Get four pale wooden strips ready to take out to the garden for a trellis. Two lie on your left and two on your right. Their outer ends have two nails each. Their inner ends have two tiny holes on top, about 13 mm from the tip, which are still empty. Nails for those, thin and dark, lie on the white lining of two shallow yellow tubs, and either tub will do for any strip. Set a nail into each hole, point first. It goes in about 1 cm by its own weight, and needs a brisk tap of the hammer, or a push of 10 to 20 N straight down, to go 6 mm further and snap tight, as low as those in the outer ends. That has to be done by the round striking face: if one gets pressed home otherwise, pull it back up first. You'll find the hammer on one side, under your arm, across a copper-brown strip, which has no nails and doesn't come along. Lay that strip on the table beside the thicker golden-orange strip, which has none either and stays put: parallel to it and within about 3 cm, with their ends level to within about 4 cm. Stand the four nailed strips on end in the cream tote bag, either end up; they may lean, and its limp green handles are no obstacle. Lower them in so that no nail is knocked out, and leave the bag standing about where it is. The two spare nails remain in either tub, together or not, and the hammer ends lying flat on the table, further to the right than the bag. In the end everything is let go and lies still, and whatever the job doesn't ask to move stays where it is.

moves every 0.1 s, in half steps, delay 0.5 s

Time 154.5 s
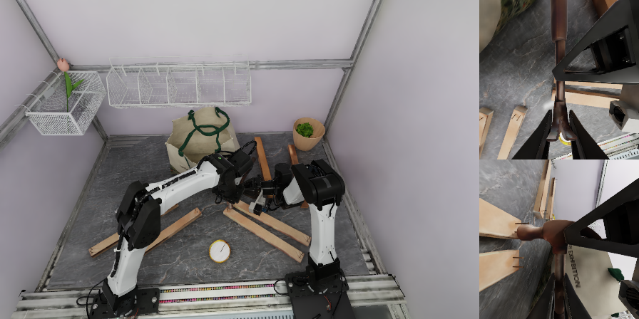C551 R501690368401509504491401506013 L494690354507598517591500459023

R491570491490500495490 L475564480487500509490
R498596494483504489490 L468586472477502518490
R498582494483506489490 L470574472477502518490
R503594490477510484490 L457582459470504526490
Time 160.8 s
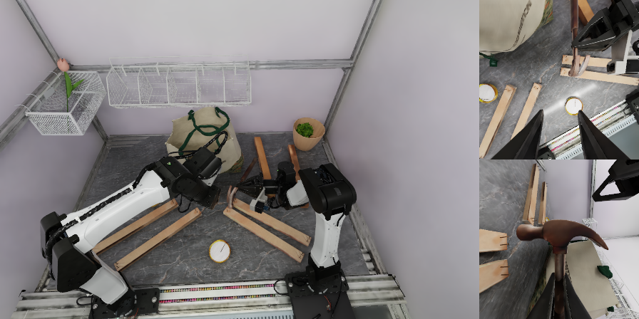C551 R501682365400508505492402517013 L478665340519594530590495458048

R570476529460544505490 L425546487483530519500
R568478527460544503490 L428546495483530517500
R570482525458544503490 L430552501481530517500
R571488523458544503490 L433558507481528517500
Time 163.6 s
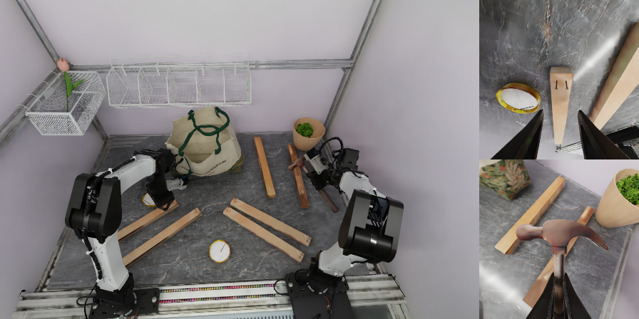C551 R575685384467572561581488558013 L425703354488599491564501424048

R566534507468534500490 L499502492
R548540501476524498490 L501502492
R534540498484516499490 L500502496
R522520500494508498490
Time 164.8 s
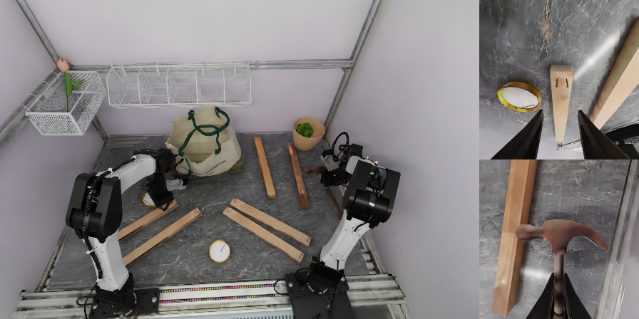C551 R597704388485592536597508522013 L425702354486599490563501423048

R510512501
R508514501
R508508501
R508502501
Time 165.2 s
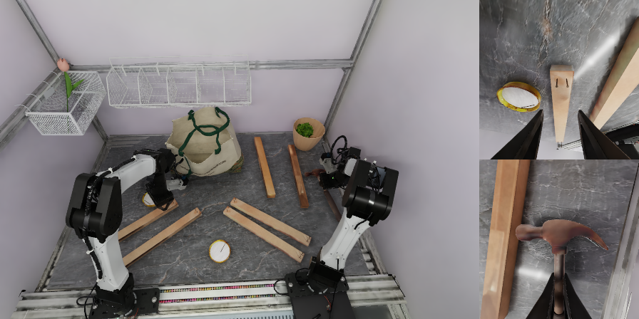C551 R597708388485592536597508521013 L425702354486599490563501423048

R510498501
R510498501
R510498501
R510498501
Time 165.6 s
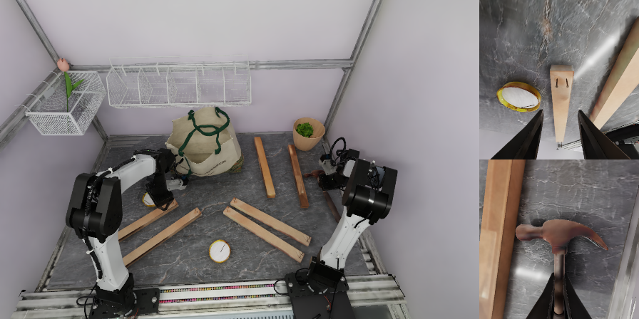C551 R597711388485592536597508521013 L425702354486599490563501423048

R508498501
R508498503
R508498503
R508498503
R506498502
R506498502
R504498500
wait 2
R502498500500500500514 L498512496500502500500
R500498500500500500513 L497526492
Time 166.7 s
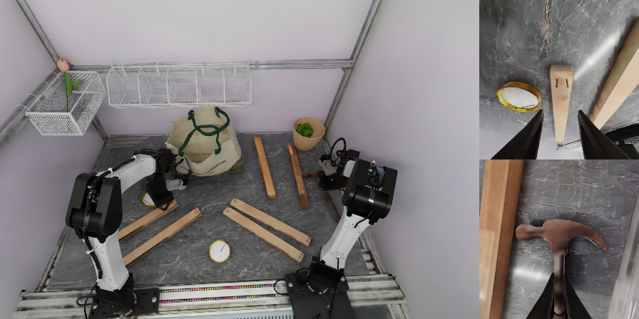C551 R597711388485592536597507522013 L425702354486599490563501423048

R500498500500500500511 L497530492
R495502492494502504500 L498528494
R493490483492502503500 L498520502
R495476480492502503500 L498520502
R496462476494502504500 L498522500
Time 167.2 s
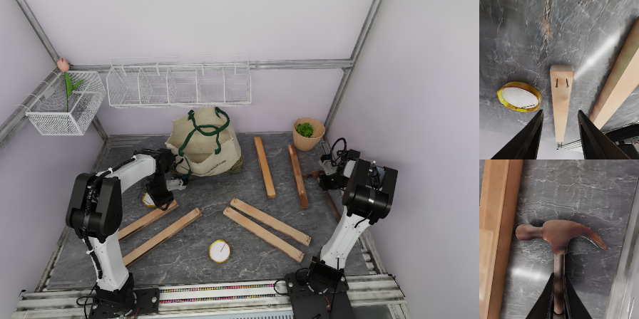C551 R598711388486592538597506522019 L425703354486599490563501423048

R498448472 L498524498
R500436474 L498524498
R498432474 L498524498
R482430477492502503530 L498522498
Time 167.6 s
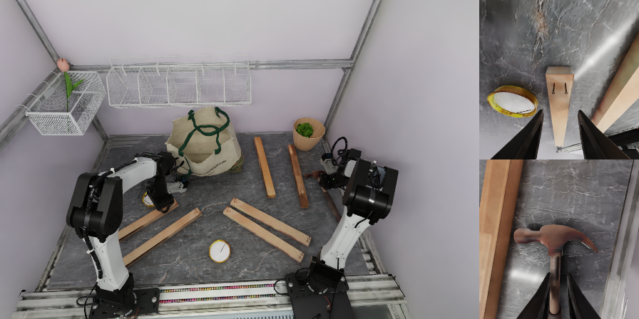C551 R599710389487591539597505523025 L424706353486599490563501422048

R465430480488504503530 L498524498
R443450488480510501516 L498524498
R420470494476514498500 L498526498
R408498496472520498500 L498520498
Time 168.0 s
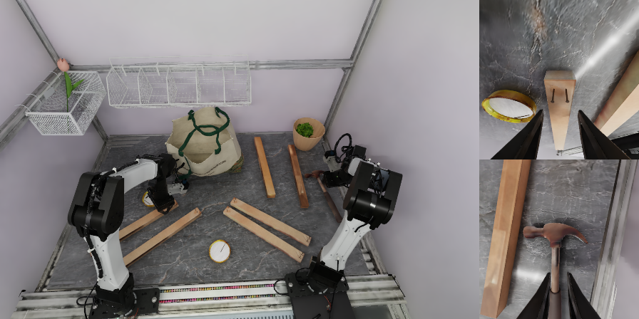C551 R600702388487591539598504522025 L424709353486599490563501422048

R414516494470524498500 L498514498
R430528495470528496500 L498508498
R446538496472528496500 L498506498
R459548491474526496500 L498504496
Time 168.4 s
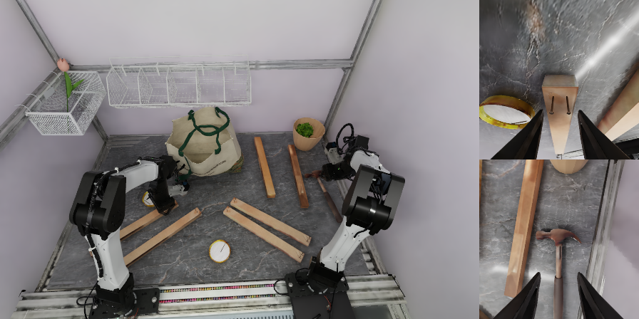C551 R596692389490592538598502522054 L424711353486599490563501422048

R477542484478520498500
R483534485482516499500
R485530489484514499500
R480532493486512499500
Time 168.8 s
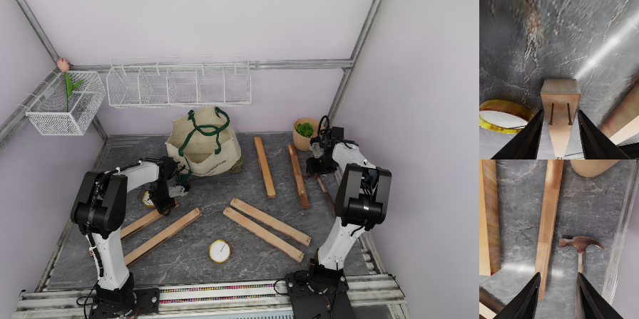C551 R582691392494595531599501517054 L424713353486599490563501422048

R477534490486510499500
R481532489486510499500
R483528491488510499500
R484528493488508497500
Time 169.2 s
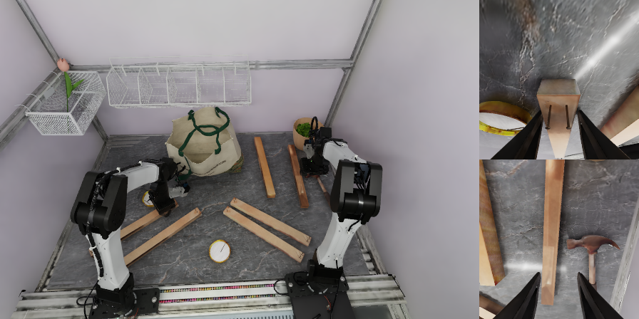C551 R578695392497597525599500511054 L424714353486599490563501422048

R484528493488508497500
R489524491488506499500
R493520489490506499500
R497518488490506499500
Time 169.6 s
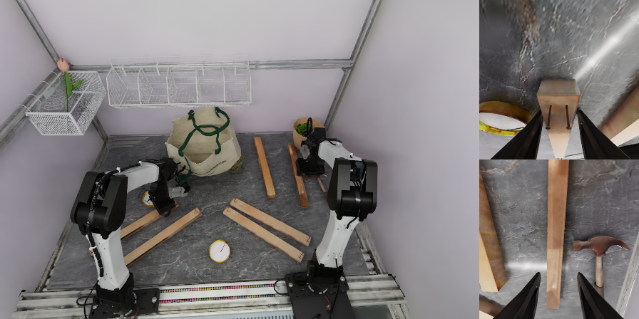C551 R575697393498597522600500508054 L424714353486599490563501422048

R497518486490506499500
R495518486490504499500
R495518486490504499500
R495516488492504499500
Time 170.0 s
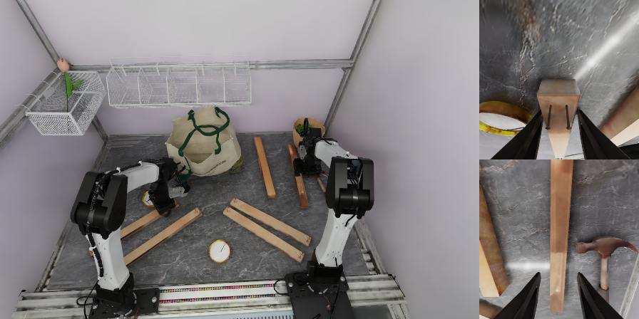C551 R573699393499598521600499507054 L424714353486599490563501422048

R497510490494502500500
R498504494
R500502496
hold
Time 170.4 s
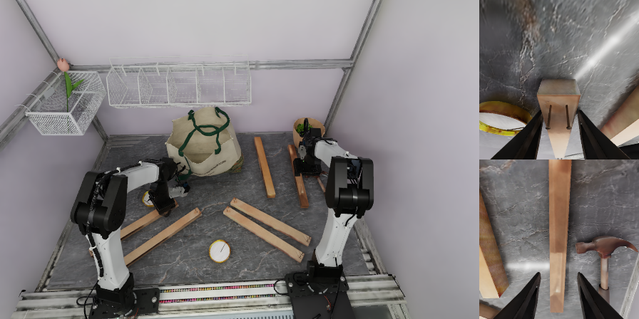C551 R573699393500598520600499505054 L424714353486599490563501422048

hold
hold
hold
R500510500 L500500500500502500460
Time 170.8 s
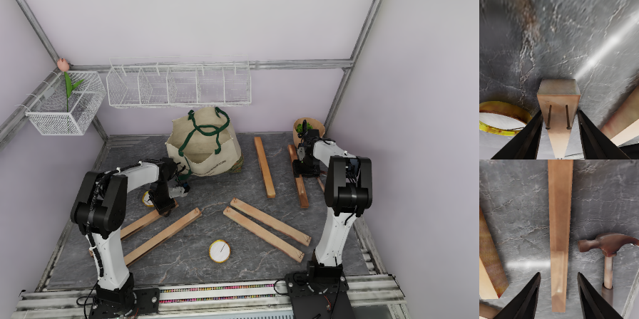C551 R573701392500598517600499504054 L424714353486599490563501422048

R500520502500502500500 L500500500500502500460
R498524502 L500500500500500498470
R498524500 L500500500500500498469
R498520498 L494470496500500498469
R500516498 L489442491
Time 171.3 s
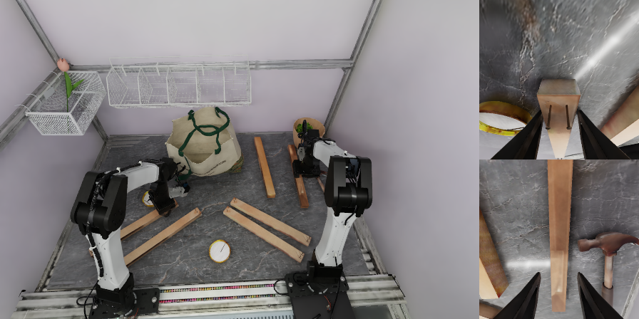C551 R573701392500599517600499504054 L424714353486599490563501422048

R500516498 L483416487
R500518496 L485394489
R500520494 L489384491504500498490
R500520494 L491388487504500496490
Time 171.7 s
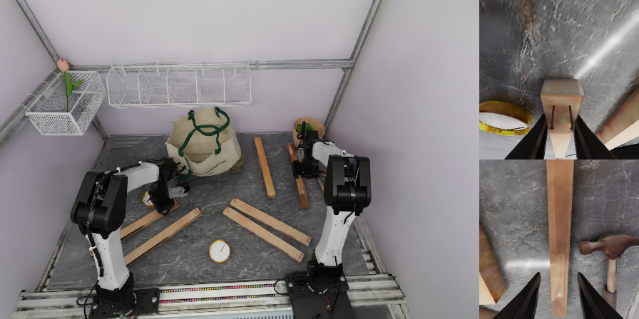C551 R573703392501599517600499504054 L424714353486599490562501422032

R500522496 L495394484507500492490
R500522496 L499394484511498489490
R500524496 L507392490517496485490
R500524496 L514390497523494482490
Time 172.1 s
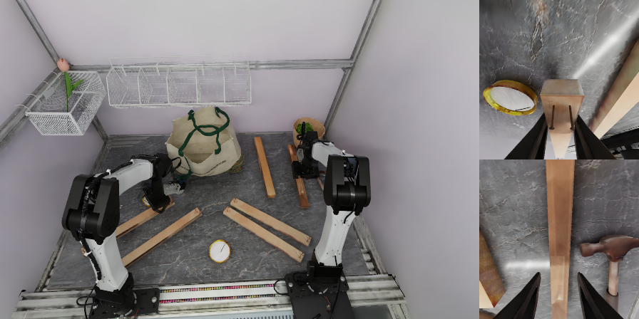C551 R573704393501598517600499503054 L422704352486599491563501422032

R500524496 L520390501528494478490
R500524496 L522392504532492476490
R500520496 L524392506532490474490
R500514498 L523392510534490472490
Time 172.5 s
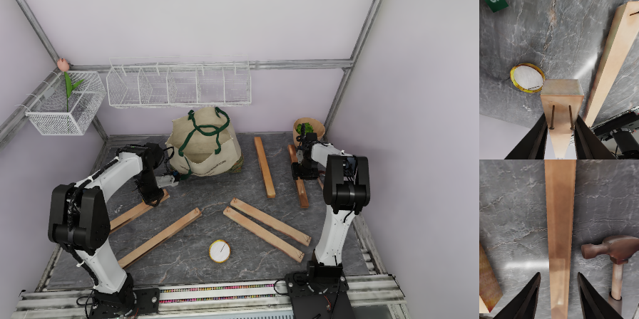C551 R573706392501599517600499503054 L420690351489599496564503423032

R500510498 L525392512534490472490
R500508496 L525392512536488472490
R500508496 L527388512536488472490
R500508496 L527386514538488471490
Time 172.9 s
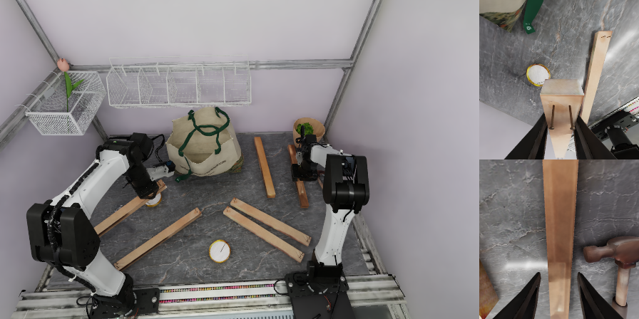C551 R573708392501599517600499503054 L422676351498600509566508425032

R500508496 L527384516538488471490
R500506496 L527384516540490469490
L527382518540490469490
L527380518542490469490
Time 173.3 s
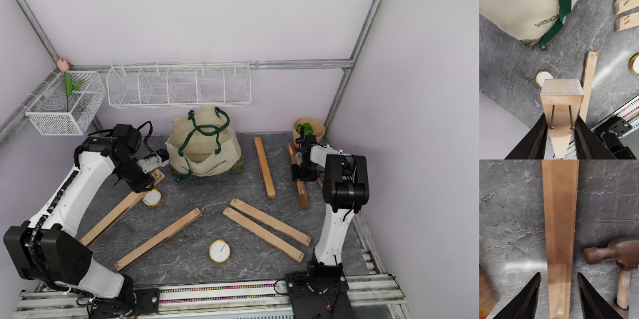C551 R573709393501598517600499503054 L424663352508597524570511429032

L527374522544490469490
L528370524546490469490
L526368526548490469490
L526366526548490467490
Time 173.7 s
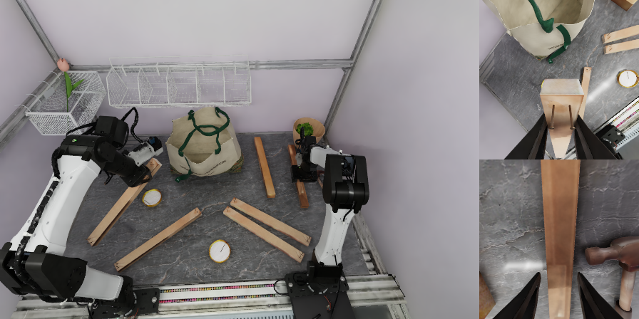C551 R573710392501599517600499503054 L427650352517591538575513435032

L526364524550492467490
L526358524550492467490
L526354524552492468490
L527350522552492468490
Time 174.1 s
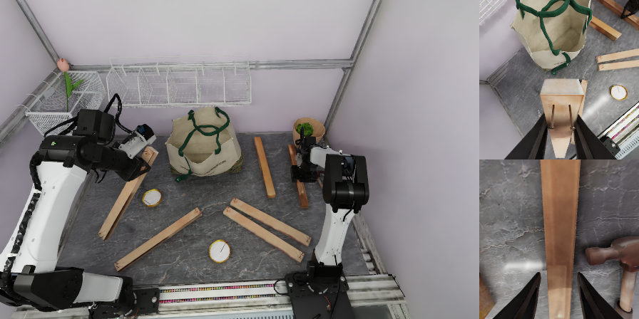C551 R573710392501599517600499503054 L429637353525582551579513441032

L529350520554492468490
L529346518554492468490
L529342516556494468490
L525338514558492468490
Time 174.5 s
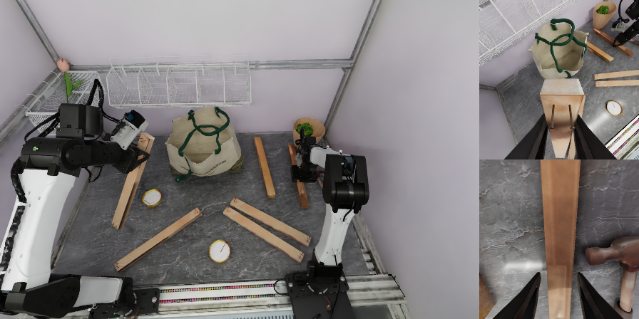C551 R573710392501599517600499503054 L432624355530570564584512447032

L523336514558490470490
L523334512558490470490
L521330516560490468490
L519332519560490468490
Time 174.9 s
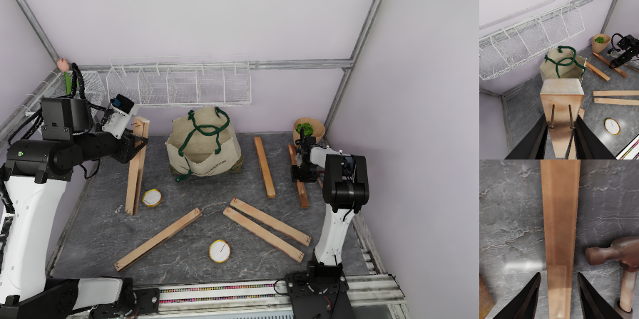C551 R573710392501599517600499503054 L434611357533556576588510454032

L522338532558490468490
L525340544556490468490
L527348550554490468490
L526364560552490470490
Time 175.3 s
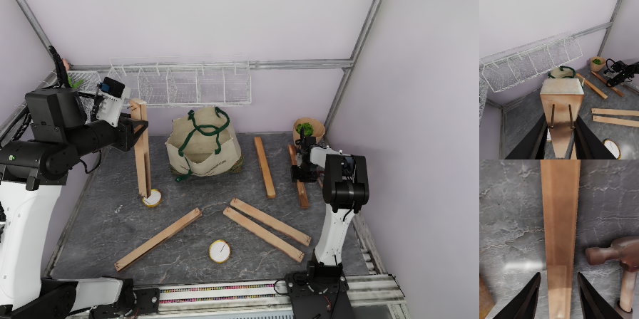C551 R573710392501599517600499503054 L438598359535539585591508459032

L528372562550490471490
L526376562548490473490
L524386558544492477490
L519398549540494479490
